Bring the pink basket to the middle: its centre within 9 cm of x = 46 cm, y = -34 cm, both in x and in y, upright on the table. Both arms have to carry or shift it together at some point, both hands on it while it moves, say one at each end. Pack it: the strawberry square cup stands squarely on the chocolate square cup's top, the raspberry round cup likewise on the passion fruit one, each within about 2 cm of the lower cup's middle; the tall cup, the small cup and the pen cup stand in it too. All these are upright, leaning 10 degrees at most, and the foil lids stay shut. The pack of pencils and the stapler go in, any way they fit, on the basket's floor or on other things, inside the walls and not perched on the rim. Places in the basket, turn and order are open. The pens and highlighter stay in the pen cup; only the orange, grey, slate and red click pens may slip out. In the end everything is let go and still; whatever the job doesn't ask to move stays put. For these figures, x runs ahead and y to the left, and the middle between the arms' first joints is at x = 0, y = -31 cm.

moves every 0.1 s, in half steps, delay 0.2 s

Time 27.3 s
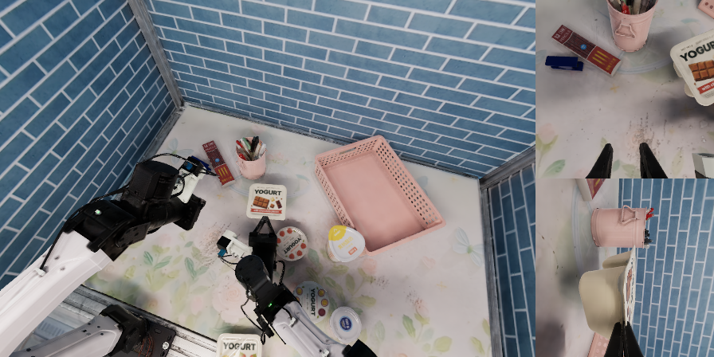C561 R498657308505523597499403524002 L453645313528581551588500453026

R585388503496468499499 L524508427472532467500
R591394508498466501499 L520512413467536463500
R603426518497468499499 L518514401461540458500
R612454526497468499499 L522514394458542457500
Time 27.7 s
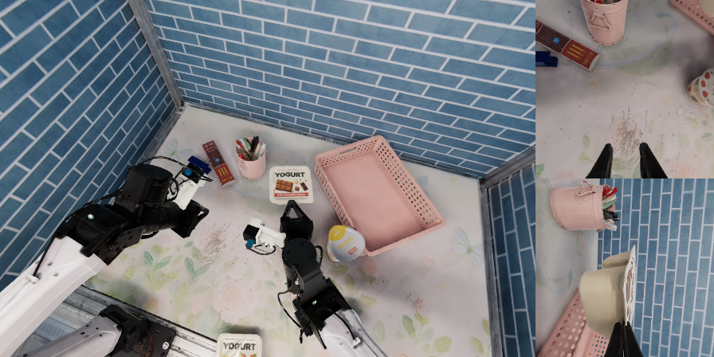C561 R514637311495525597498403525002 L456646306542581541582485445026

R614470540497470499499 L522514389454544456500
R613466547502468499499 L525512384451544455500
R605464562506468500499 L524508382449544456500
R599478570506468500499 L524508380448542456500
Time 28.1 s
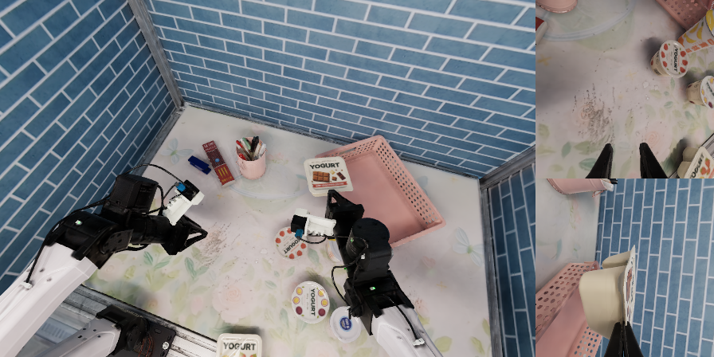C561 R539635317489531595496405530002 L457650293562577516567459438026

R592510573502468499499 L524510380446542459500
R587530572500470500499 L520508382444540459500
R583544572500470500499 L519502386443538462500
R582548574500472500499 L520498388441536463500
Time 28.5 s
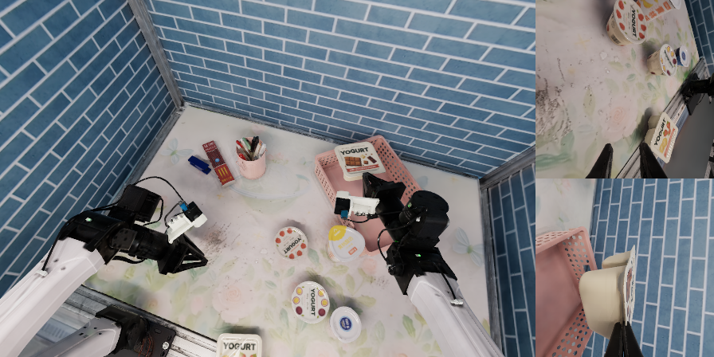C561 R561637330481532593494405531002 L460654277574566485546435440026

R578540571504476499499 L519496393440534465500
R575530568506478498499 L519494393437534468500
R560510554508482497499 L516492402439530474500
R546494544508486499499 L515488411439526480500
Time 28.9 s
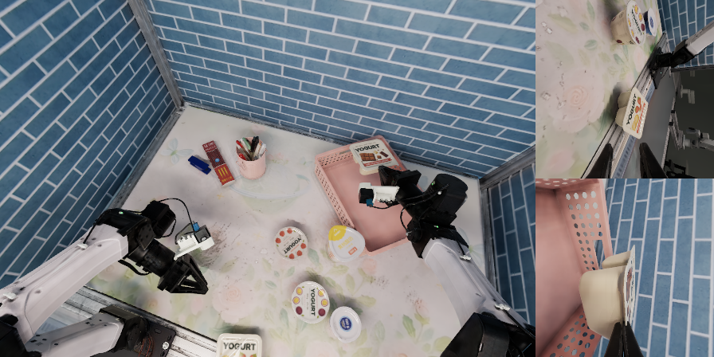C561 R578650343474535590492406534002 L462658261575548455526415454026

R520480523508488499499 L513486430448518488500
R501474510506490500499 L510486446454512494500
R492476501504492501499 L507480470469504496500
R492476501504492501499 L506478485476498497500
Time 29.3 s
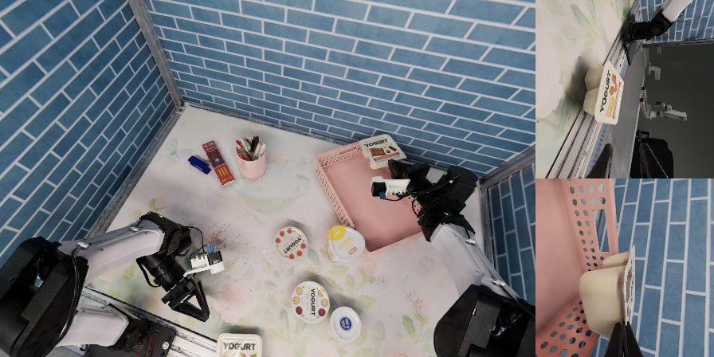C561 R587654350471534590489406532002 L463661247568528432514404475026

R494476502504494501499 L504478494483496499500
R494476502504494501499 L504480494482496502500
R496478501 L503482495482496504500
R498486501 L503482495482496504500
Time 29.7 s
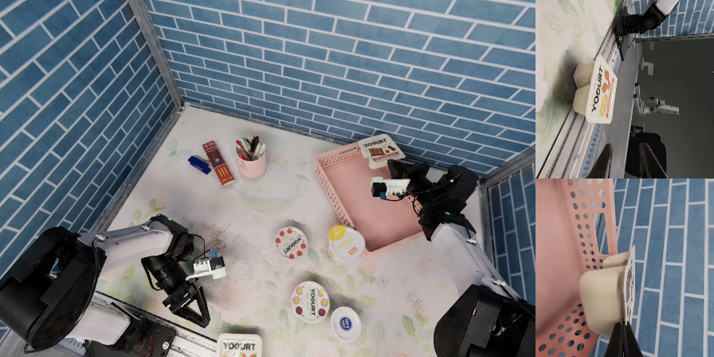C561 R587653350469533589489406531002 L464661245566523429511403478026

R499492498 L503484495484496503500
R502494499 L501486496488496502500
R502494499 L501490497492498503500
R502494499 L499496498
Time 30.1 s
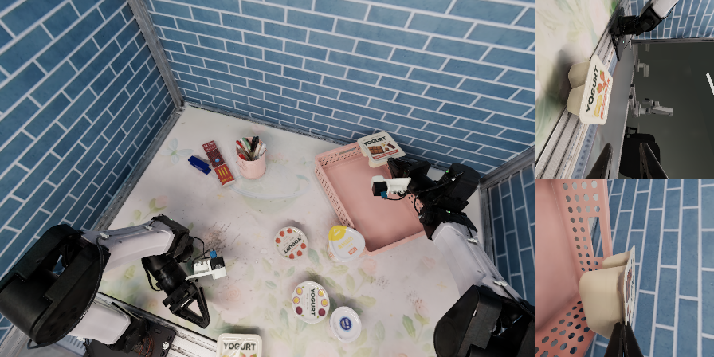C561 R586652350467532589489405530002 L464659245567520429511402483026

R502494499
R504494499
R502494499
R502494499
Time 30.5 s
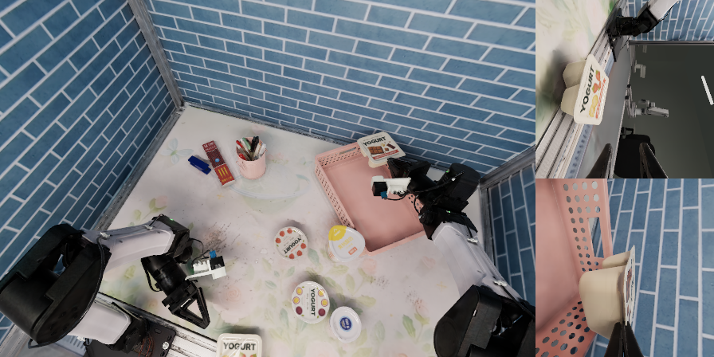C561 R586652350467532589489405530002 L464658244568518429512402486026

R502494499
R502494499
R502494499
R500496500
R500496500
R500496500
R500496500
R500496500
R500496500
R500496500
R500496500
R503510501504494499499
R507524502506488498499
R507552502506490498499
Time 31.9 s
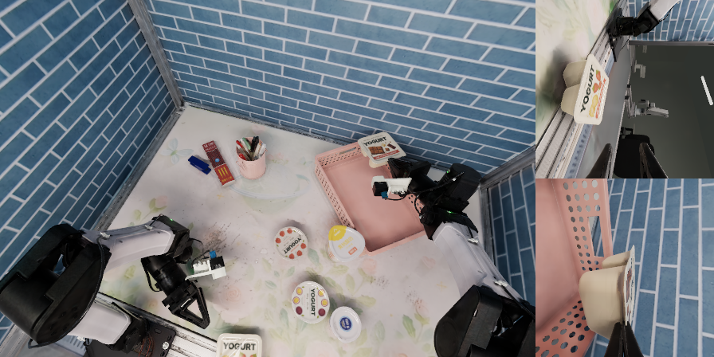C561 R586652350467532589489405530002 L464658244568518429513402486026

R505580503502492499500
R499606504
R492620501492496503499
R491618497491496505499
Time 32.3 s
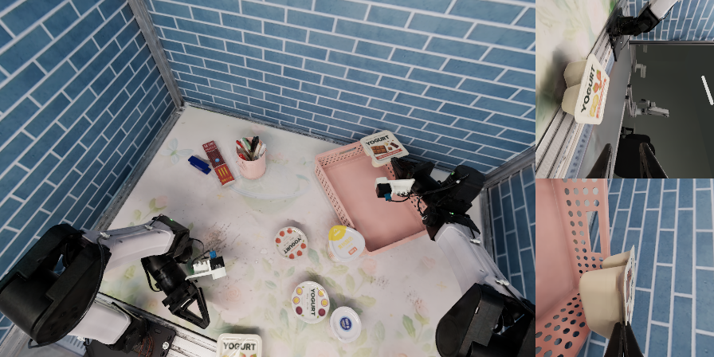C561 R588653351465529589486404525002 L464659244568519429513402486026

R489612493491496505500
R490586495493496504500
R491568492493496504499
R491554492495498504500
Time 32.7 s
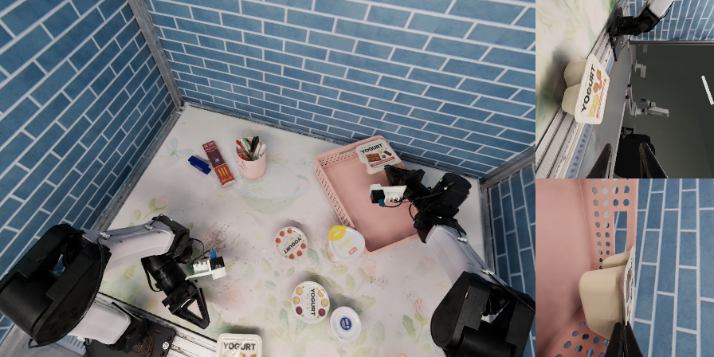C561 R588664351464530588486405527002 L464659244568519429513402486026

R491550492495498504499
R491552492493498504499
R491552492493498504499
R492548494493498504499
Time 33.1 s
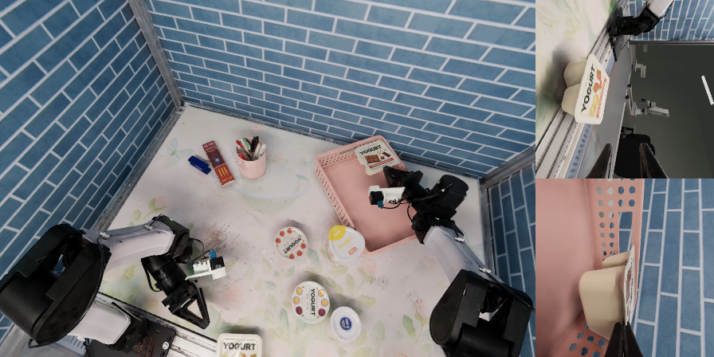C561 R588665351464529589486404526002 L464659244568519429513402486026

R494538494493498504499
R495520497494500502540
R497502499498500501540
R497496503500500500534
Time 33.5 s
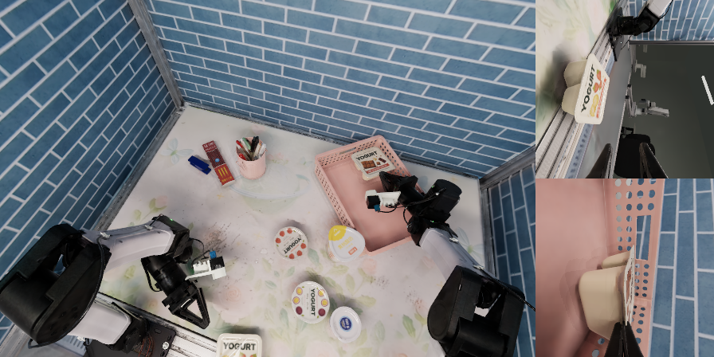C561 R587672350463532587487405529009 L464659244568519429513402486026

R497500505496500501510
R496502508496500501505
R495502510
R496500508
